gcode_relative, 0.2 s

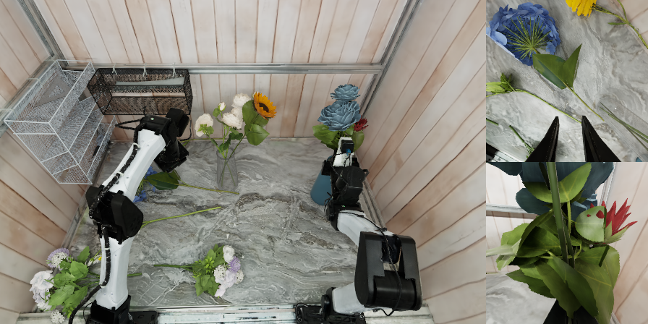R 445 -369 272, 99 -16 5, -16 -98 7, 3. L 450 183 187, 23 12 -97, 67 -74 6, 30. Camera -117 -42 901, 63 -2 -77, -3 -100 0

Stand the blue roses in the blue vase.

T1 G91 G1 X0.0 Y0.0 Z0.0 A0.0 B0.0 C0.0 S0.0
T2 G91 G1 X0.7 Y-0.2 Z0.6 A0.0 B-0.1 C-0.2 S30.1
